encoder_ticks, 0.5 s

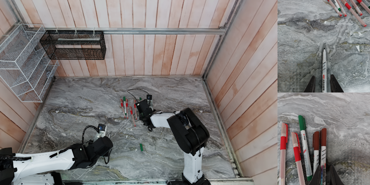R joints 32 110 58 -1 26 29, 414 -133 28, 68 -9 -73, -12 -99 1, 16. L joints -60 73 30 -16 -32 -40, 215 112 60, 68 -11 -72, -18 -98 -2, 26. Camera -129 -61 878, 64 -1 -77, -2 -100 0
2410,3301,2708,2034,2346,2380,16,1365,2876,2384,1871,1679,1591,26

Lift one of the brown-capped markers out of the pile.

2410,3321,2695,2071,2349,2379,15,1365,2876,2384,1871,1679,1591,26
